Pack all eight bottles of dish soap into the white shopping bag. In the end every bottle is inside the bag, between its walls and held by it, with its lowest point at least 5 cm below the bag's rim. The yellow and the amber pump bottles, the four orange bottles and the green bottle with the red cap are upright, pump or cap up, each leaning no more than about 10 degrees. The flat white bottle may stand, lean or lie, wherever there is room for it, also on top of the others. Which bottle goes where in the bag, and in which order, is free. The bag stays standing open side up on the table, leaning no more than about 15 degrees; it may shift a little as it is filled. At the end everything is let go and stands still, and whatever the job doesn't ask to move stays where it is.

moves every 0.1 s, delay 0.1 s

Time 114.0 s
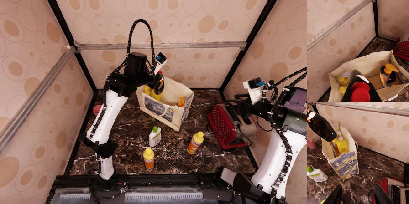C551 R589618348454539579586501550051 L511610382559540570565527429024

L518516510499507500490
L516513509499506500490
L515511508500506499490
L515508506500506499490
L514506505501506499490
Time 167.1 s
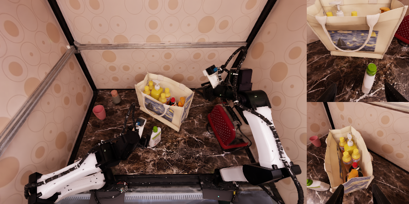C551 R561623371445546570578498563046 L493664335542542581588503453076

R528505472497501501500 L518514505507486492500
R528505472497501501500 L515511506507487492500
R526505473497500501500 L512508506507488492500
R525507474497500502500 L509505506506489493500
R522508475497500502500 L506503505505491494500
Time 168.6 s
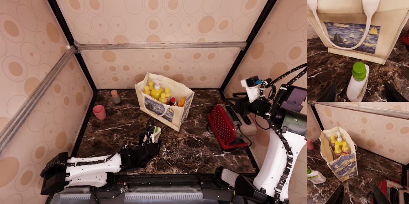C551 R587616350455539580587498550046 L503677336530534589595501468076

R504506494498499502500
R503506495498498502500
R500505497498497502500
R497506499497497502500
R497506500497497502500
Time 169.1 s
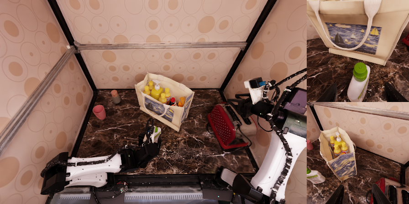C551 R589616348456538581588498548046 L503677336529533590595500469076

R498506501497498502500
R499506501497498502500
R499506501497498501500
R499505501
R499502500
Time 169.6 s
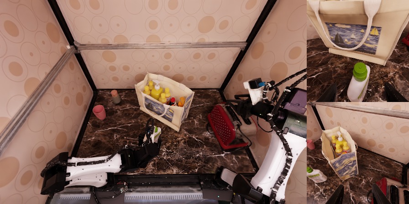C551 R588617347455538580587499550046 L503677336529533590595500469076

hold
hold
hold
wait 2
L502503506
L503506512
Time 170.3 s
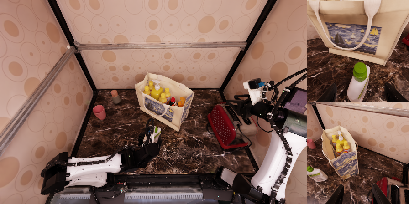C551 R588617347454539580587499550046 L503677336529533590595500469076

L505508517
L505508518
L506506515
L506504512
L505503510
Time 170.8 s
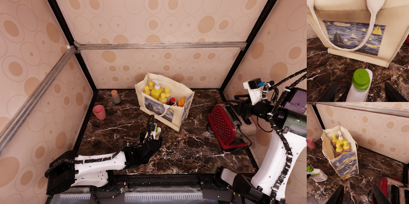C551 R588617347454539580587499550046 L505680342528534590595500470076

L504503509
L503503509
L503504510
L502503510
L502502507
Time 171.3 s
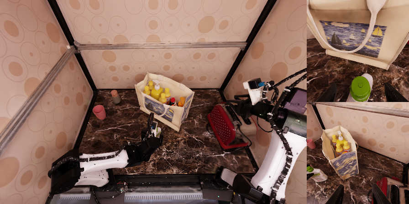C551 R588617347454539580587499550046 L506681345529534590595500469076

L501500504
L501500502
L500500502
L500500502
L500501502
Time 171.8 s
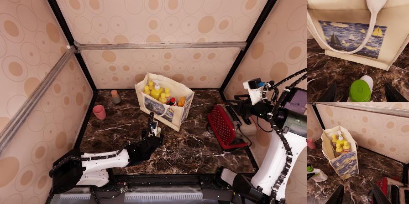C551 R588617347454539580587499550046 L506681346530533589595500469076

L499501502
L499501502
hold
hold
hold
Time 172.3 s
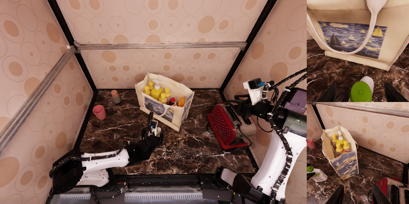C551 R588617347454539580587499550046 L506681346530533589595500468076

hold
L500501500500500501460
L499501500500500501460
L500500500500500500460
L499500500500499500462
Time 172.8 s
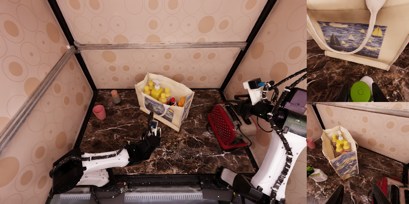C551 R588617347454539580587499550046 L506681346530534589595501468030

L499500500500499500471
L499500500500499500471
L499500500500499500471
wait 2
L501492501502499497490
L502483503504498494490
L502484503504498494490
L501484503503498494490
L501484503503498494490
L502484503503498494490
L502484503503498494490
L502484503504498494490
L502484503503498494490
L501484503503498494490
L501485503503499495490
L502485503503499495490
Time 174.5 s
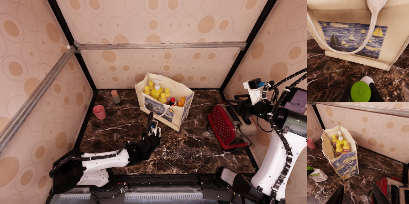C551 R588617347454539580587499550046 L506681346529533590595500469030

L503486502503499495490
L503486502503500495490
L503487502503500496490
L502490501502500497490
L501493500
